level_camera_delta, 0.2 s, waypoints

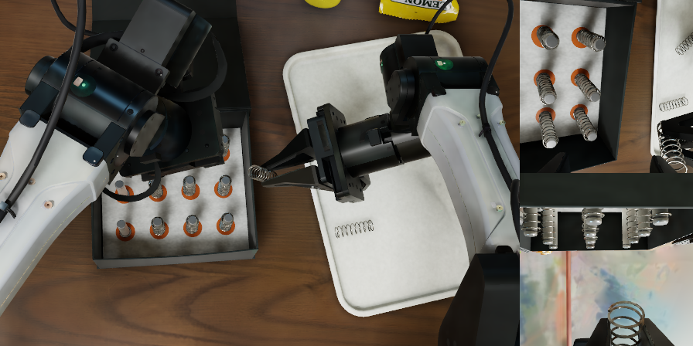R 90 727 181, -85 49 -17, 19 -1 -98, 14. L 9 682 197, 39 92 12, 91 -40 14, 38. Camera 872, 10 96 24, 99 -11 0

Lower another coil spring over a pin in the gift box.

R500501499500500500486 L540488476494497487502
